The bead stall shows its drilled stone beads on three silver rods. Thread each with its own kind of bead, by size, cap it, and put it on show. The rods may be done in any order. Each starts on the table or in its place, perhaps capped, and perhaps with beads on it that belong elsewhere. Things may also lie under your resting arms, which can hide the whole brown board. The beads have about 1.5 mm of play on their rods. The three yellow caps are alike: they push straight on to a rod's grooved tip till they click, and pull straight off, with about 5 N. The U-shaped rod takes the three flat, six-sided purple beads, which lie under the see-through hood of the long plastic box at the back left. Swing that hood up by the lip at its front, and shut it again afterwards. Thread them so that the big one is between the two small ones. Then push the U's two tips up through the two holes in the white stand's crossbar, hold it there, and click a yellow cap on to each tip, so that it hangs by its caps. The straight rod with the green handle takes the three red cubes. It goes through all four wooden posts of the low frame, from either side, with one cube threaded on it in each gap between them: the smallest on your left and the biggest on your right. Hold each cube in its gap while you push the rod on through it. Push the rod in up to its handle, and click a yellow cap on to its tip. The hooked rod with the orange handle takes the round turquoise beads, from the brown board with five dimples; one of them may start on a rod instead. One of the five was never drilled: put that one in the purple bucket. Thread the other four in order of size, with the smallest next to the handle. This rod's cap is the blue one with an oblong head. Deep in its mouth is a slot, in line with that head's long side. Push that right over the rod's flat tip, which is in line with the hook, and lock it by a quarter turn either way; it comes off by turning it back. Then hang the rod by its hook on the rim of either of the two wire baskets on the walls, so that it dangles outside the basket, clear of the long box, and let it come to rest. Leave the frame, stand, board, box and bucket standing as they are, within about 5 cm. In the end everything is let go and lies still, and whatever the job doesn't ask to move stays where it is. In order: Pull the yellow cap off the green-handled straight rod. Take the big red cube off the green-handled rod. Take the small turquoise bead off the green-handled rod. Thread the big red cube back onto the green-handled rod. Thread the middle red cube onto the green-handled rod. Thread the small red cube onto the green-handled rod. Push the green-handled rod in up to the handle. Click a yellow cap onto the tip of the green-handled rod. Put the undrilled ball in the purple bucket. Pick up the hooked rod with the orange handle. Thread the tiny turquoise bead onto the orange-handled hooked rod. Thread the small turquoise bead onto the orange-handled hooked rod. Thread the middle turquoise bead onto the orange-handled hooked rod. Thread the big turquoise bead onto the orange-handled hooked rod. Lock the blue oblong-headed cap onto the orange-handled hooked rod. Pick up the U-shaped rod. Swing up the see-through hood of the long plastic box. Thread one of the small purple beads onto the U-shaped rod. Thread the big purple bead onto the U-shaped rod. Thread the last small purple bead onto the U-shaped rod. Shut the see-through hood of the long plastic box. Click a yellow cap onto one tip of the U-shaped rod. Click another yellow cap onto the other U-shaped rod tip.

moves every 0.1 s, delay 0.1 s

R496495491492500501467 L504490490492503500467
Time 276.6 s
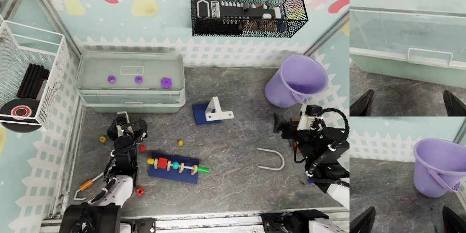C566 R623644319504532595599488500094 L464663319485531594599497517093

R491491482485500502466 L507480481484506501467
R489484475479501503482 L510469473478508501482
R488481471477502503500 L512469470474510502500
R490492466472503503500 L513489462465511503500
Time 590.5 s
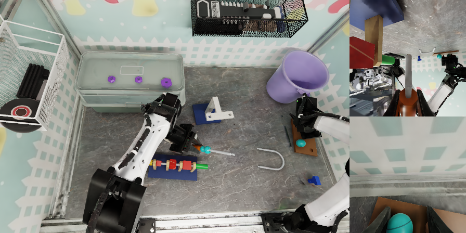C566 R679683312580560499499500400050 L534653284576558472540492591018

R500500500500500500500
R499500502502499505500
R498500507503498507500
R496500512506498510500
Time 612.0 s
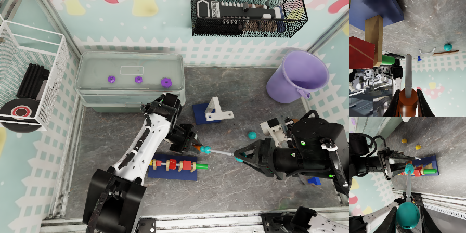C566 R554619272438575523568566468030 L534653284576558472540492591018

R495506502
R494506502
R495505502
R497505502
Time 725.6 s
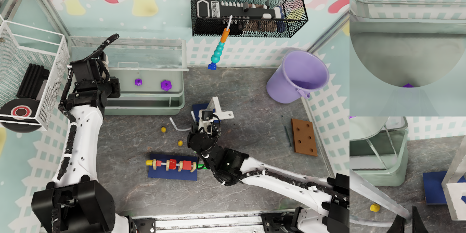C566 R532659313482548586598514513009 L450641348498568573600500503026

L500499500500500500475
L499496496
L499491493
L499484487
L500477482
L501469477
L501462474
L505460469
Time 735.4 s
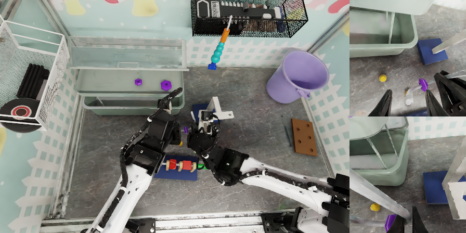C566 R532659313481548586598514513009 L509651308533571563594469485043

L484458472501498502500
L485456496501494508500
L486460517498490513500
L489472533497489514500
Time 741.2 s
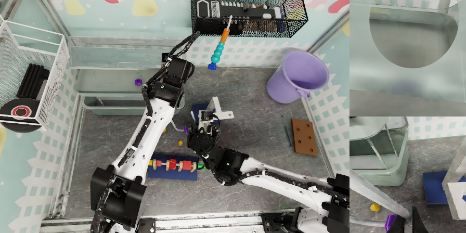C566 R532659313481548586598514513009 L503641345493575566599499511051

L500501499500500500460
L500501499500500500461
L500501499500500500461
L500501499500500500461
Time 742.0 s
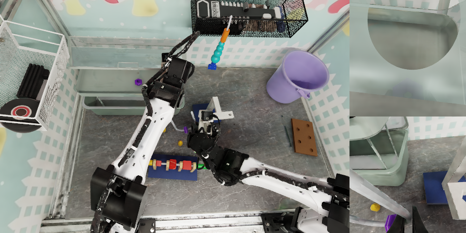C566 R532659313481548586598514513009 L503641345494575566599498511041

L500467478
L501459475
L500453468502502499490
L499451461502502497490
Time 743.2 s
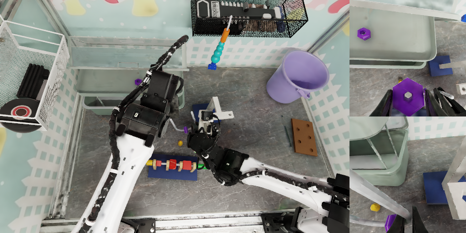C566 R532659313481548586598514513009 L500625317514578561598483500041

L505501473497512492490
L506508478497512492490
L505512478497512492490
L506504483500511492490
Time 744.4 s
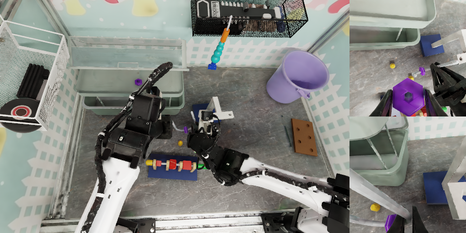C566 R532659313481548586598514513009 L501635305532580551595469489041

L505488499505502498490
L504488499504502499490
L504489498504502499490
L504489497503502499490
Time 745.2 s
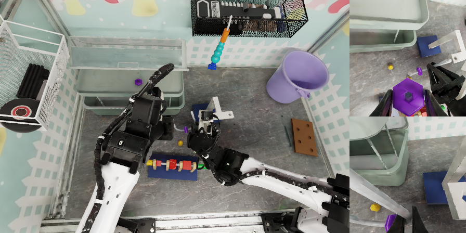C566 R532659313481548586598514513009 L503634304533578553594469486040

L501497501
L501497501
L500497501
L500498501
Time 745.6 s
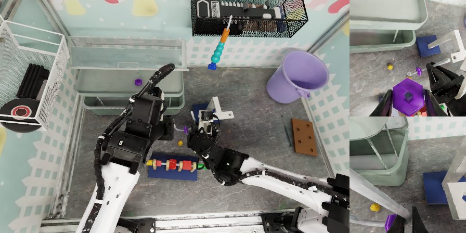C566 R532659313481548586598514513009 L503633304534577553594469486040

hold
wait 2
L502503507
L504505512
L504507513
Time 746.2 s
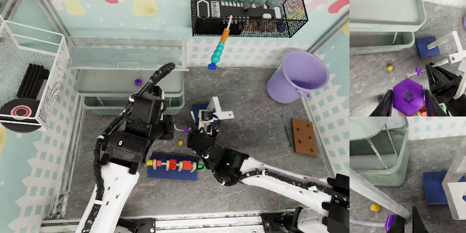C566 R532659313481548586598514513009 L503632305534577554594469485040

L504510514
L504510512498500501490
L504508513
L504507513
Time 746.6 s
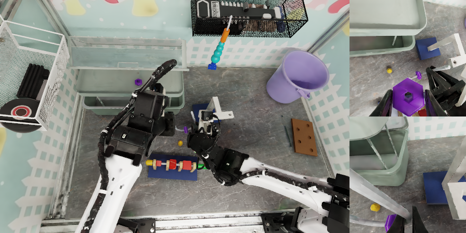C566 R532659313481548586598514513009 L504634308534577553594469485040

L503507509
L503510506
L503511504
L504513503
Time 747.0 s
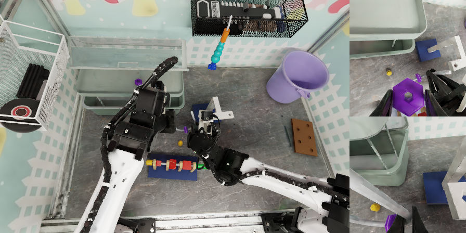C566 R532659313481548586598514513009 L505634310534577553594469485040

L502514502
L501515501
L500516500497499501490
L499516500497499501490
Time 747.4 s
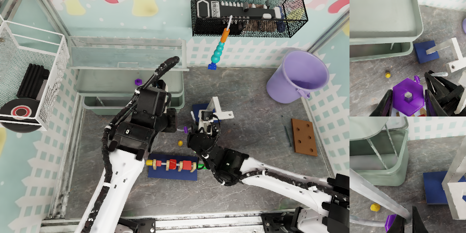C566 R532659313481548586598514513009 L506633311535576555594469484040

L499516500496499502490
L499516500496499502490
L499514500497499501490
L499510499
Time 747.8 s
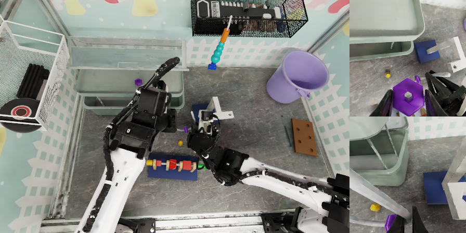C566 R532659313481548586598514513009 L506635311535577554594469484040

L499504500
hold
L500498501
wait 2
L501502500
L502504500
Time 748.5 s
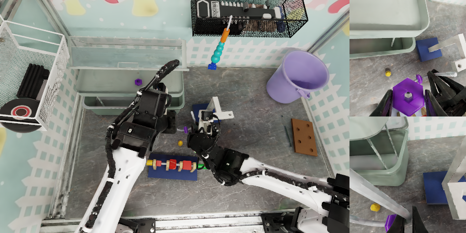C566 R532659313481548586598514513009 L506638311534578553594469485040

L502506499
L501509498
L501510498
L501508498
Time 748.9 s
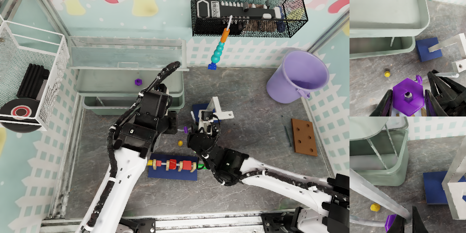C566 R532659313481548586598514513009 L506639311534578553594469485040

L501504499
hold
hold
hold
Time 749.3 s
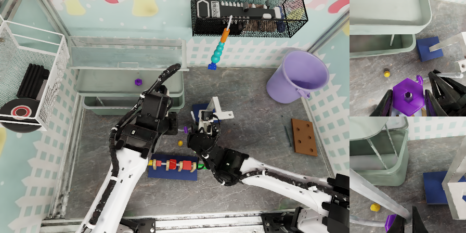C566 R532659313481548586598514513009 L507641311534578553594469485040

L500501498
hold
hold
hold
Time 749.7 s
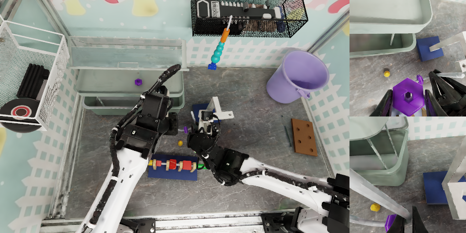C566 R532659313481548586598514513009 L507641310534578553594469485040

L499498500
L499498500
L500498500
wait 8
L502509498
L505520497
L508530495
L510534495
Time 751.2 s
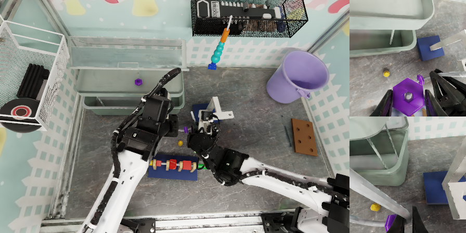C566 R531659313481548586598514514009 L508644310534578553594469485040

L507523498
L504512500
L501503502500499500517
L501503502500500501517
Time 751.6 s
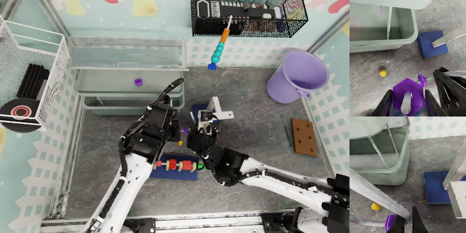C566 R531659312481548585598514514009 L510651308534578553594469485040

L501503501499500501515
L500504500
L500504500
L500504500
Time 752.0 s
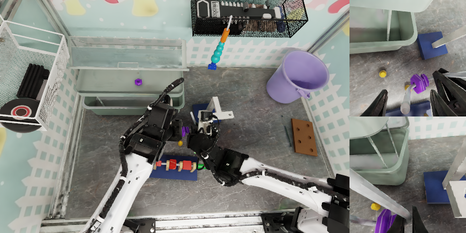C566 R531659312481548585598514514009 L510650309534577554594469484056

L494492492
L489480484
L484466478499499501500
L482452475502499501500
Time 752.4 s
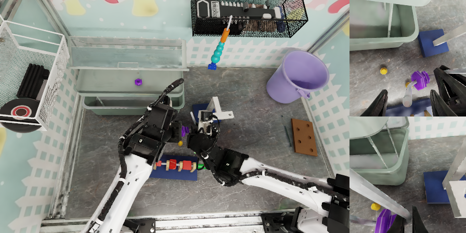C566 R531659312481548585598514514009 L509649306534578552594469485056

L472445491506495505500
L463448504507491510500
L459463518505491512500
L460478524503492512500
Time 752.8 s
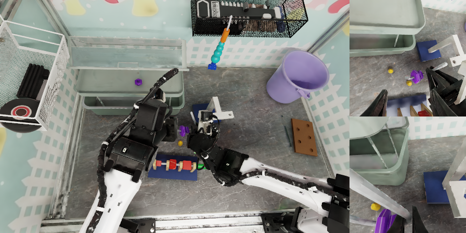C566 R531659313481548585598514514009 L502630306529573561595472488056

L463491527501493512500
L474500518499496509500
L476499521501497508500
L474496526503497508500
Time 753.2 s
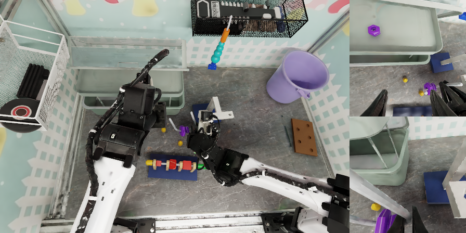C566 R531659313481548586598514514009 L493626313518573566598480495056

L470494535504495508500
L477494528504497507500
L479497530506497507492
L479499533507496507492
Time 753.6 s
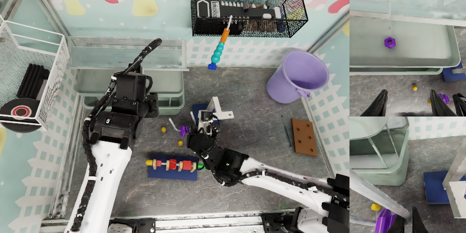C566 R531659313481548586598514514009 L485626322510573567599487499054

L477501538508495508495
L480500534507495507500
L485502528507497506500
L488501524507497505500
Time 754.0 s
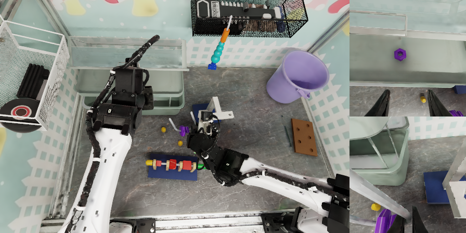C566 R531659313481548586598514514009 L480629330502571570600493503049

L490503522507497504500
L491508519504498504500
L491512515503498503500
L492513512501498503500
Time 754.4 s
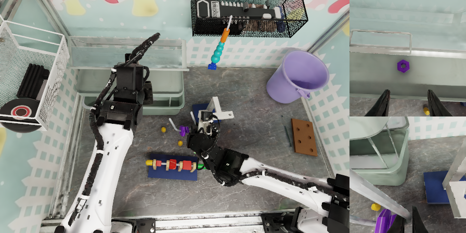C566 R531659313481548586598514514009 L479629336499567574600496505049

L492513510501498503500
L492512511501498503500
L492512510501498503500
L493512509500499503500
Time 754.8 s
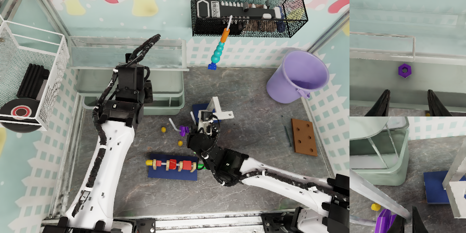C566 R531659313481548586598514514009 L478631338497566575600497507049

L493511506
L494509504
L494508503
L494508502
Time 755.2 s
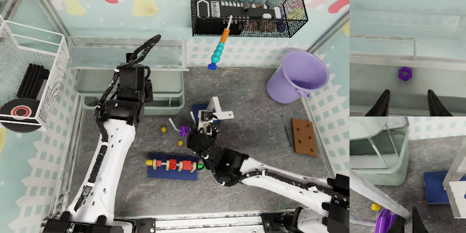C566 R531659313481548586598514514009 L478631340496565576600497507049

L494508502
L495508501
L497506501
L499502500
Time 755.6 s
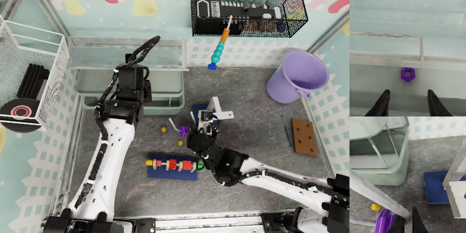C566 R531659313481548586598514514009 L476633340495566575600499507049

hold
hold
hold
L499505507501499499495
L499509512502498499495
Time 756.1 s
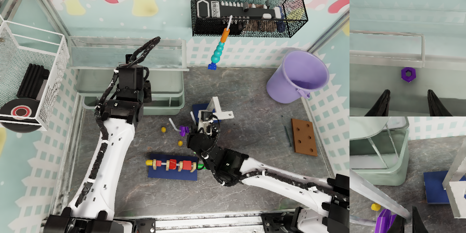C566 R531659313481548586598514514009 L476634340495566575600499507048

L500512515
L500510511
L500506509
L500503508
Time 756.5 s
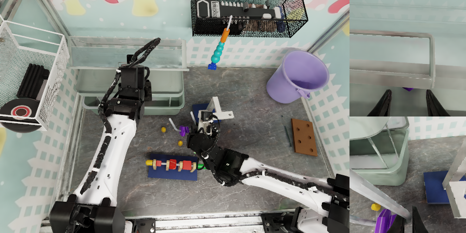C566 R531659313481548586598514514009 L476638344494566575600500508044

L500503509
L500505508
L500504508
L500502509
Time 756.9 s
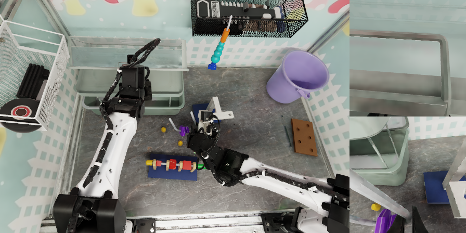C566 R531659313481548586598514514009 L476640345494565575600500508044

L501501509
L501499507
L501498505
L501498503
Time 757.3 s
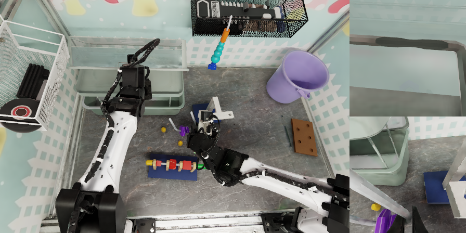C566 R531659313481548586598514514009 L476641347494565576600500509044

L501499503
L501499503
L501499502
L501499502
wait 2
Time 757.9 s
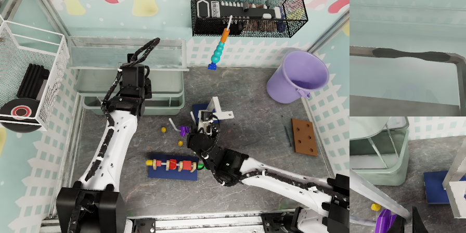C566 R531659313481548586598514514009 L475641348494564577600499509044

hold
L501500498
L501500498
hold
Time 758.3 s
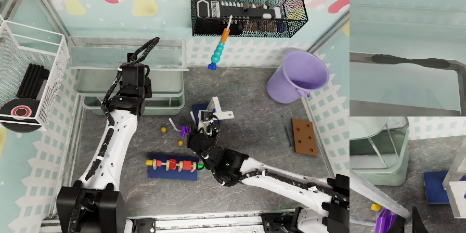C566 R531659313481548586598514514009 L476640348494564577600499509044

hold
L501500499500500500460
L500500499500500500460
L500500499500500500475
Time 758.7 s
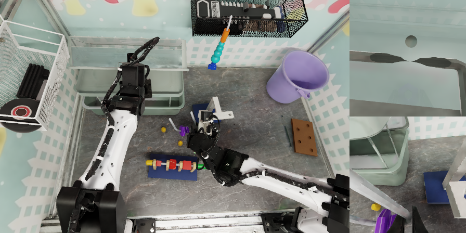C566 R531659313481548586598514514009 L476640348494564576600499509026

L501500499500500500475
L500500499500500500475
L501495495
L502491492
L503484486
L503477481
L503470477
L503463477503500501490
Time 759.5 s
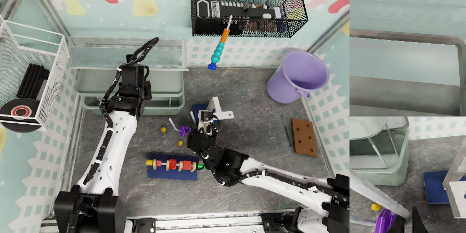C566 R531659313481548586598514514009 L475640345494567574600499510026

L504460472504501500490
L505461466504502499490
L510465461502504496490
L518473457500507493490
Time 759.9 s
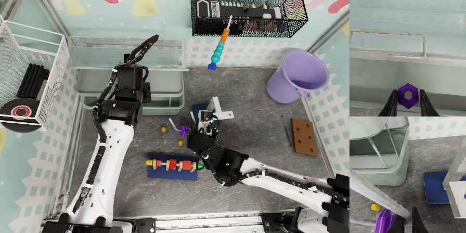C566 R531659313481548586598514514009 L476630337495566575600498509026

L523484459497508491490
L530493460496509491490
L533496460496509491490
L534496461497509491490
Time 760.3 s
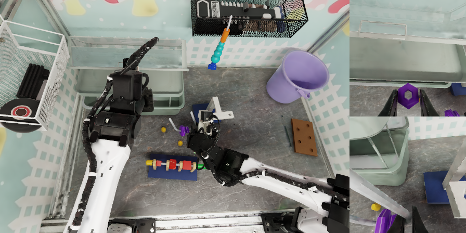C566 R531659313481548586598514514009 L482624326505567574600491502026

L534497462497509491490
L534498464498508490490
L533501466498508491490
L523500476499505493490
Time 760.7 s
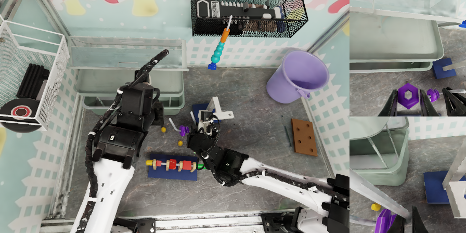C566 R531659313481548586598514514009 L493624315517569570598482494026

L518504482499505493490
L516507486499505493490
L516510487500506493490
L516506490502506493490
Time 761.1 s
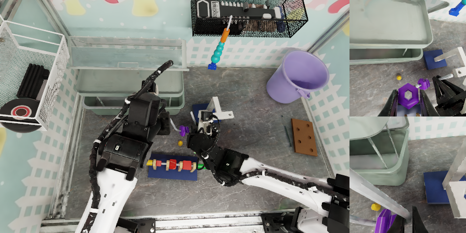C566 R531659313481548586598514514009 L498627309524571566597477491026

L515499494504505493490
L513496497505504495490
L510495500506502496490
L509497500506502497490
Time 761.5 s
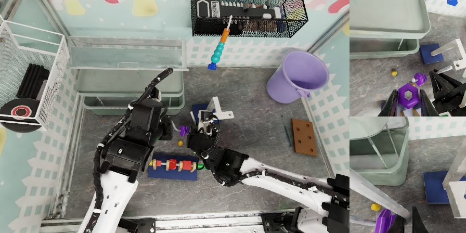C566 R531659313481548586598514514009 L501632306529572562595472488026

L507499500506501498490
L507498501506501498490
L506497501506501498490
L505494502506501498490
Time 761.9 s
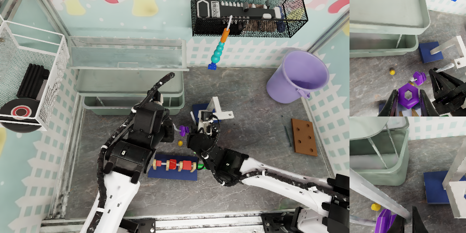C566 R531659313481548586598514514009 L502635305530573562595471487026

L504491502507501498490
L504489502507501498490
L504490502506501498490
L504491502506501499490
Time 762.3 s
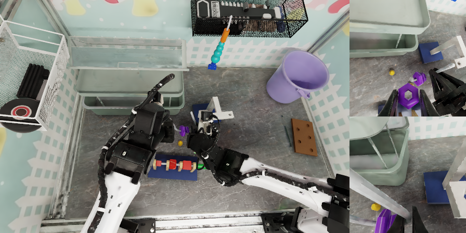C566 R531659313481548586598514514009 L503636306531572562595471487026

L504491501506501499490
L503492501505500499490
L501494501503500499490
L500497502
